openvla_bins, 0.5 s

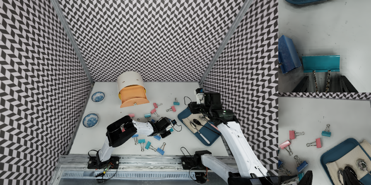R 352 81 736, -6 -9 99, 100 -7 5, 46. L 219 293 874, 60 29 75, 38 72 -58, 45. Camera 880, -1 -63 -78

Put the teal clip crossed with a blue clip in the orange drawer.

128 128 128 128 128 128 126 131 131 133 129 131 128 121
